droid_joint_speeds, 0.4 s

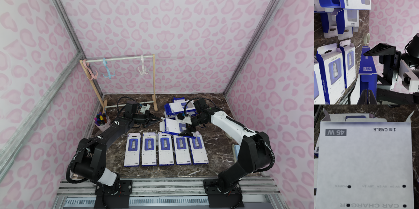R joints 19 93 71 -49 -45 -63, 288 -82 164, -1 74 -67, 100 0 -1, 89. L joints -18 87 56 -5 56 -56, 322 57 207, 18 -93 -33, 2 -33 94, 0. Camera -119 65 876, 64 -1 -77, -1 -100 0

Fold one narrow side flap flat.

[0.13, 0.01, 0.01, -0.01, -0.01, -0.02, 0.11, -0.03, -0.01, -0.01, -0.10, -0.01, 0.04, 1.00]
